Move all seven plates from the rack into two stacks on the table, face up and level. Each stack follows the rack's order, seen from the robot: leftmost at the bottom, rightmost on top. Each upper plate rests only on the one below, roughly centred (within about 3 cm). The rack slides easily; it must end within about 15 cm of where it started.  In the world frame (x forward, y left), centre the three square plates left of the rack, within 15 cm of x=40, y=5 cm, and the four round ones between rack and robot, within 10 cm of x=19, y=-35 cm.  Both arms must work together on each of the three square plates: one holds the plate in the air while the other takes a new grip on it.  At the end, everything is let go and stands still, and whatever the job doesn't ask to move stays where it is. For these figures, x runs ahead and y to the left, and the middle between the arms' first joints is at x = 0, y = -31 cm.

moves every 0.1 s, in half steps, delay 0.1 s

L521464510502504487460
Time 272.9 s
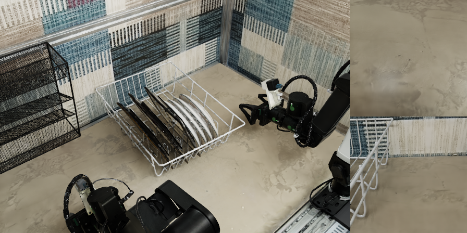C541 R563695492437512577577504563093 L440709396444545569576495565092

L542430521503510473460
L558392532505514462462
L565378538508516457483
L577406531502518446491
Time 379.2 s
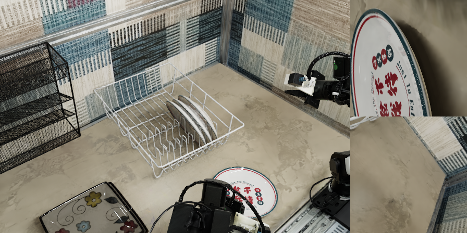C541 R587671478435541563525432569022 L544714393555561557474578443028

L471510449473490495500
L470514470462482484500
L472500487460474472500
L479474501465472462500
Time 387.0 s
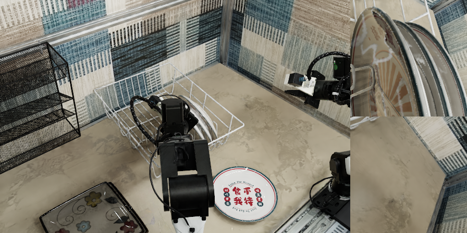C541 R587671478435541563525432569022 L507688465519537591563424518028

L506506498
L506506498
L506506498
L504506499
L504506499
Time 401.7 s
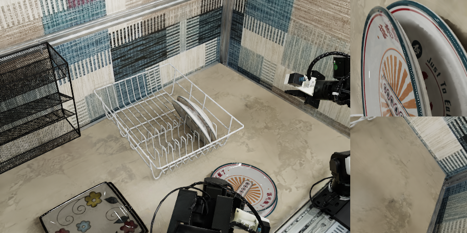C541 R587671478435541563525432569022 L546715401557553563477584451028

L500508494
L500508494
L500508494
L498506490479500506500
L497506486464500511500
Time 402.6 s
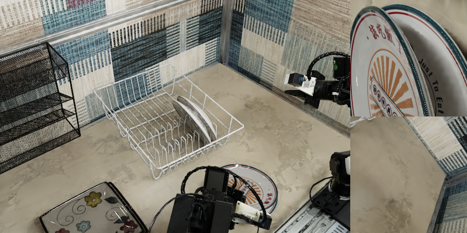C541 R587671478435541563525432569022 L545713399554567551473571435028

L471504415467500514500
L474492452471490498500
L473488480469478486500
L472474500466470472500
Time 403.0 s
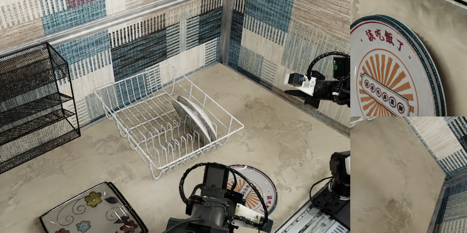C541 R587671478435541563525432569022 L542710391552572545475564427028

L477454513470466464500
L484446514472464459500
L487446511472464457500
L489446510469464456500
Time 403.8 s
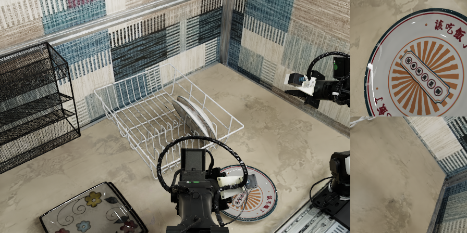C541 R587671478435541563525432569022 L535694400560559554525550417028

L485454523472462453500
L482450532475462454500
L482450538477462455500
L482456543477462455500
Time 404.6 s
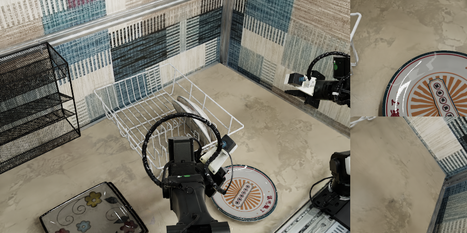C541 R587671478435541563525432569022 L530684410560545566568513428028

L473470555479458454500
L470472558480458456500
L468476558480456456500
L464478564480454458500
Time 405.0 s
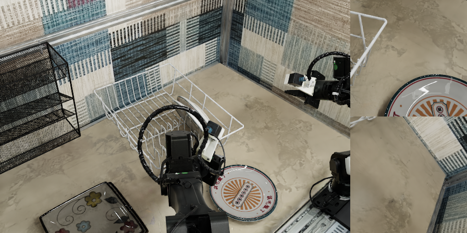C541 R587671478435541563525432569022 L528681417558539571580490440028

L460478566480452458500
L458480566481452460500
L456482567481452460500
L456482567481452460500
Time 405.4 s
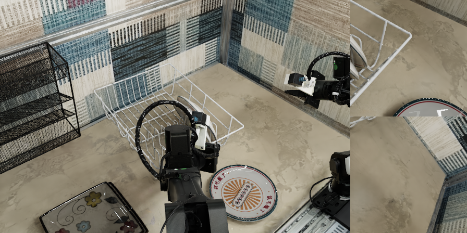C541 R587671478435541563525432569022 L525679425552536578585468458028

L458484566480452458500
L458486566482452457500
L460488566483452459500
L458488566481452460500
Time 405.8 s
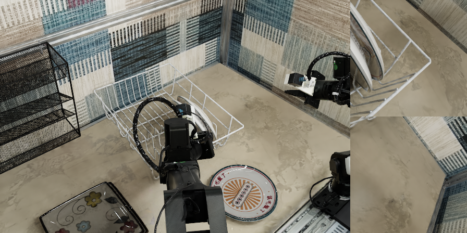C541 R587671478435541563525432569022 L520678433543534584583448479028

L460488566481452460500
L462488565481452460500
L463496562481452460500
L470502545485464471500
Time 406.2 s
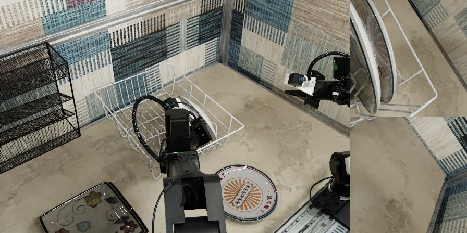C541 R587671478435541563525432569022 L517676441534533588575433496028

L475512541488472479500
L478518538491478486500
L479520542492480490500
L481516537493484494500
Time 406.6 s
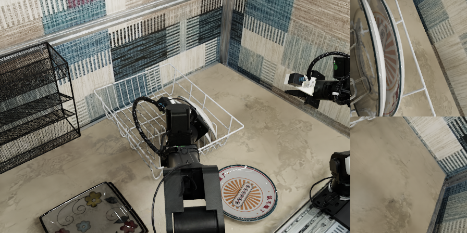C541 R587671478435541563525432569022 L514678447528535589565425509028

L484510531496486495500
L485506529499488496500
L487506528499488498500
L487510528497488499500
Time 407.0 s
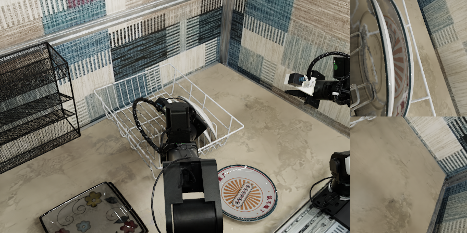C541 R587671478435541563525432569022 L514679450527536589562423512028

L485508529497488499500
L487506524498488501500
L490502519498490501500
L490502514499490503500
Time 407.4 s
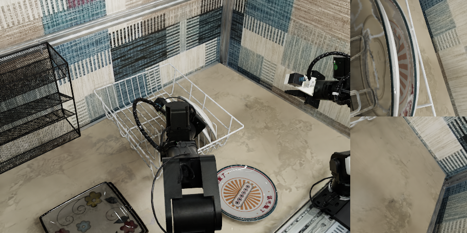C541 R587671478435541563525432569022 L513680452526536590561422514028

L490502514499492503500
L490504512499492503500
L490504512499492503500
L493504509499494503500
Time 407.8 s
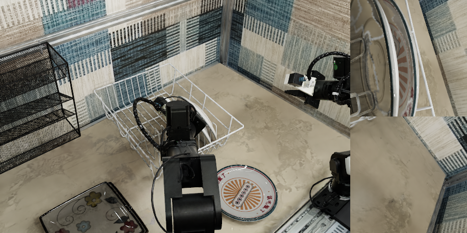C541 R587671478435541563525432569022 L513680453524536590561422514028

L495504504
L496502501
hold
hold
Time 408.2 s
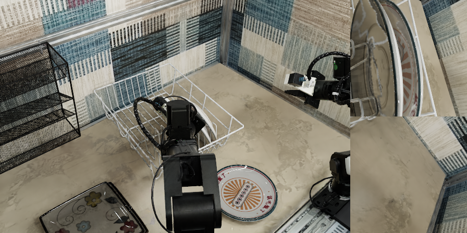C541 R587671478435541563525432569022 L512680453522536591562423516028

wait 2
L500508513
L501516525
L498524530
L497528527
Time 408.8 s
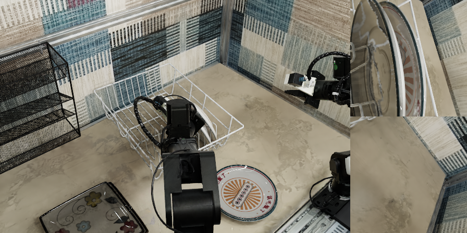C541 R587671478435541563525432569022 L512682456522537590562423516028

L493524522
L488520519
L487514517
L487512516
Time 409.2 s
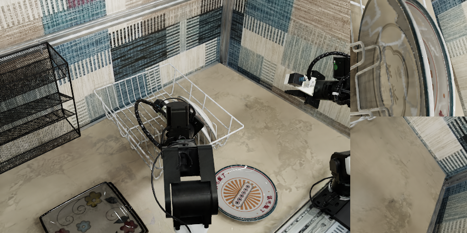C541 R587671478435541563525432569022 L512689459522539590561423518028

L489504517
L492506518
L492506514
L496502512
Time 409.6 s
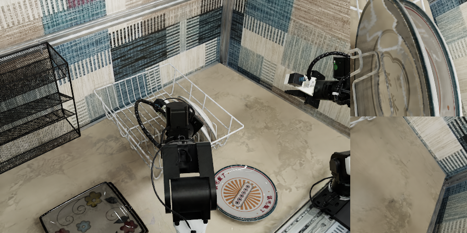C541 R587671478435541563525432569022 L512689462523537590561423516028

L500500511
L505498513
L507500512
L503504508
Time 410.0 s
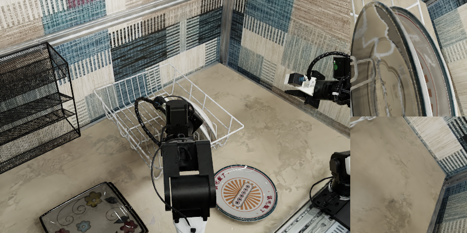C541 R587671478435541563525432569022 L511688465523535591562423515028

L505508502
L504510499
L503510497
L503510497
L501510497
L501510497
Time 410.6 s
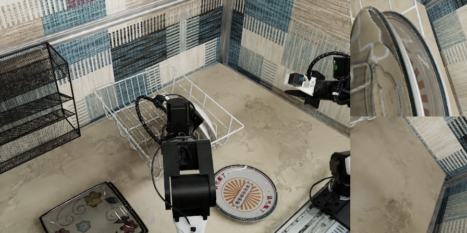C541 R587671478435541563525432569022 L512688465522535591562423515028

L501508497
L502504499
hold
hold
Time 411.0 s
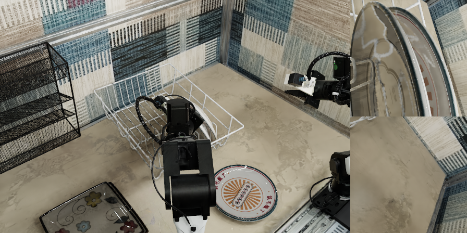C541 R587671478435541563525432569022 L512689465522536590562423516028

hold
hold
L511484502500502500472
L524468506500502500472
L515468507503500501489
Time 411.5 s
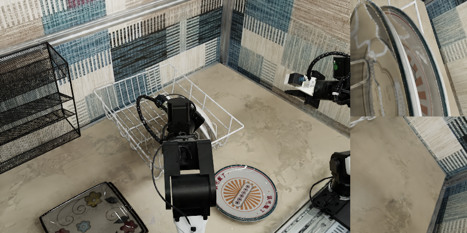C541 R587671478435541563525432569022 L513688466523536590562423515009

L502468506511500500500
L492436503522500496500
L484402502530502493500
L471364491535502485496
L463324481541504479496
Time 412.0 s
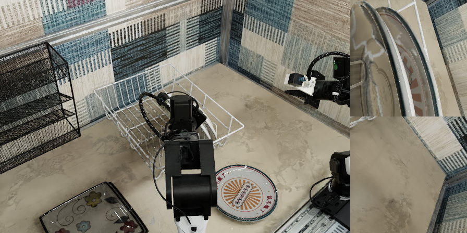C541 R587671478435541563525432569022 L513687466523537590562423516005

L468328482541502479496
L477336485540502487496
L478326470534504494496
L486352473530506495496
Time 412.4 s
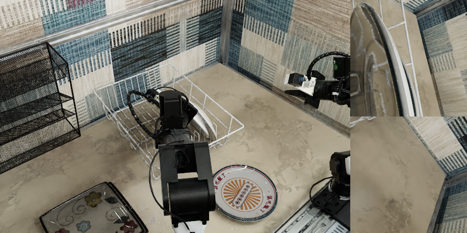C541 R587671478435541563525432569022 L507678464523532592555418515005

L478324457526508497496
L474336469529504498496
L476350475528502500496
L464334460523500504496
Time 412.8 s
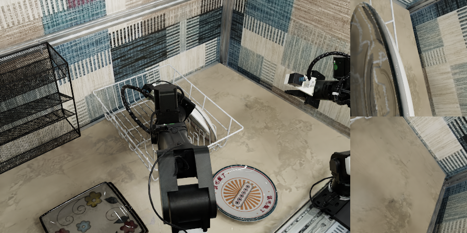C541 R587671478435541563525432569022 L505670460526532591552416515005

L475354467523502504496
L466328447518504508496
L480340456524506508496
L494358466526508507496
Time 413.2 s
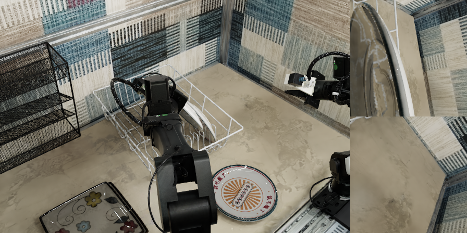C541 R587671478435541563525432569022 L500663457523537590551417521005

L497362452528514519496
L498362435525522529496
L495368440527520526496
L504366441538524533496
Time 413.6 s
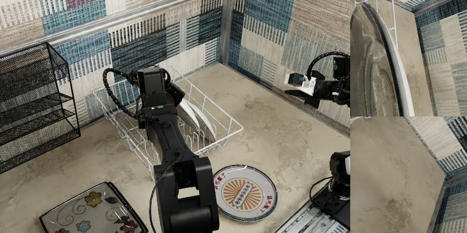C541 R587671478435541563525432569022 L497656450525541588557421521005

L520376444545530541496
L533396443547538547496
L534412441546540551496
L532426442546540551496
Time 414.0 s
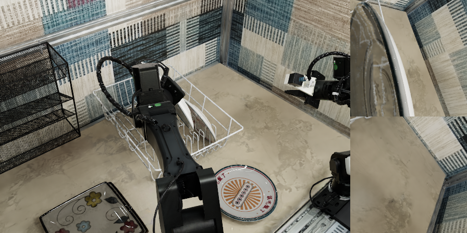C541 R587671478435541563525432569022 L499649444530537588571430505005

L533428443547538553496
L533426443549540552496
L534422443551540554496
L534422443551540554496
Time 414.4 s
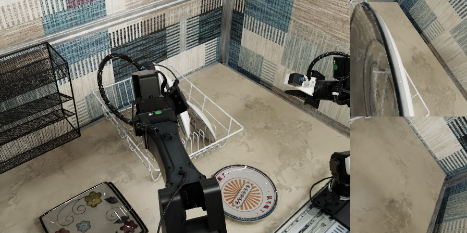C541 R587671478435541563525432569022 L502650438537536586583445487005

L536426442551540554496
L536430442551542554496
L536436442550542554496
L538442441550542554496
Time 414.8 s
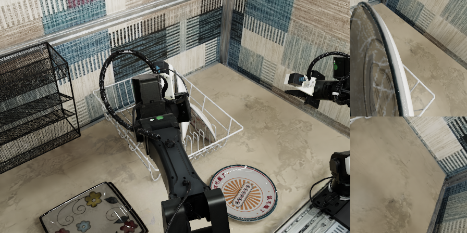C541 R587671478435541563525432569022 L506648432543534583589466468005

L538448441550540554496
L540452441549542552496
L543456442549542552496
L545460443549542552496
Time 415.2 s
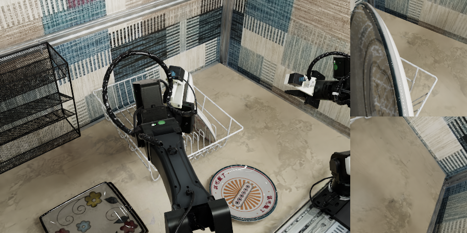C541 R587671478435541563525432569022 L509649427548536580588487454005

L547466442549542552496
L550470444548544551496
L552474445548546551496
L555480446548546551496
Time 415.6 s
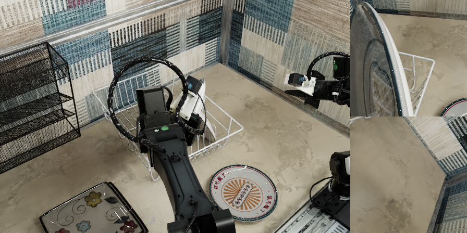C541 R587671478435541563525432569022 L514652420552539576578514439005

L555484446548544551496
L555490448548544549496
L553496453548542549496
L551504458548540549496
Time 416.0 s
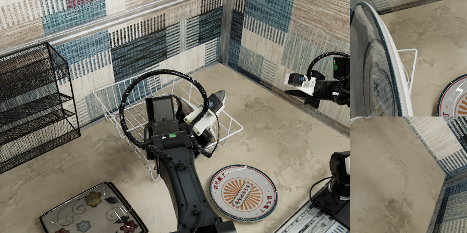C541 R587671478435541563525432569022 L521657414558543569560536428005

L550510461548540549496
L548516463548538549496
L547516466548538549496
L546516468549536548496
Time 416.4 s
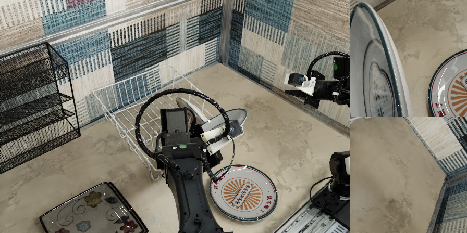C541 R587671478435541563525432569022 L529667407560550562536553423005

L544512473551536547496
L541512479553534545496
L538506486553532540496
L528492496550526531496
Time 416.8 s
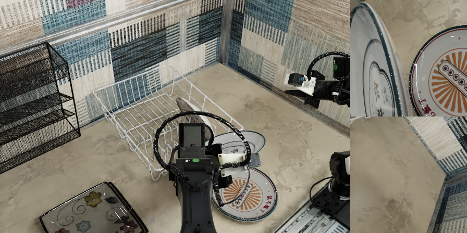C541 R587671478435541563525432569022 L536678401559558556509564424005

L520484503547522523496
L516476509545518518496
L516474509542516515496
L518470508539514509496
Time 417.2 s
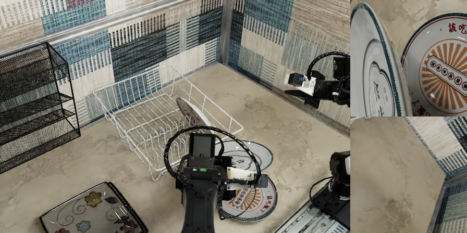C541 R587671478435541563525432569022 L539684399556562555494569428005

L516466509536512506496
L515462512536512504496
L515460512535512502496
L515462512535512502496
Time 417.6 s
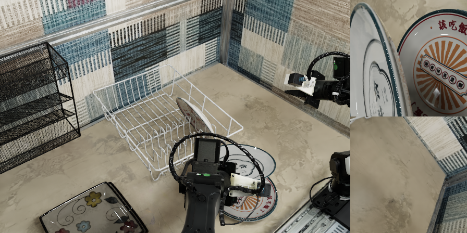C541 R587671478435541563525432569022 L540687398555563555488571430005

L517464511533512503496
L515460512532510499496
L511454513531508497496
L510450516530506495496
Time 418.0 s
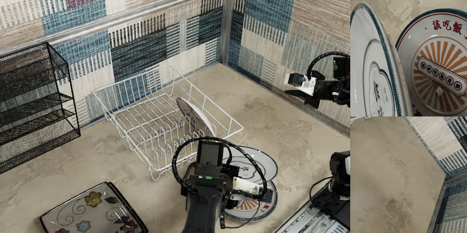C541 R587671478435541563525432569022 L541689398554564555484572432005

L510450516530506493496
L510448516530506493496
L511448513528506494496
L511452513525506493496
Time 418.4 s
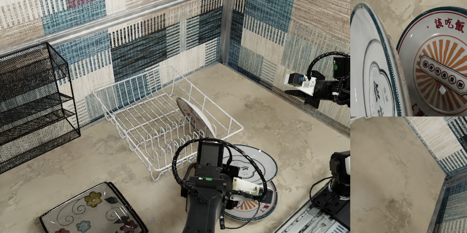C541 R587671478435541563525432569022 L541688398554563556484573434005

L511462513521506494496
L508476510513506495496
L506488504505504496496
L504496501
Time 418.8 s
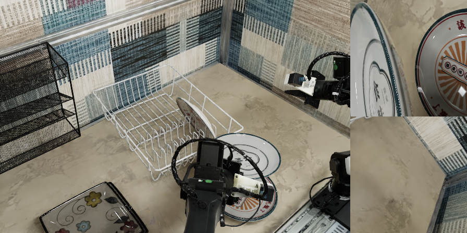C541 R587671478435541563525432569022 L542683399557556561484580442005

hold
hold
hold
hold
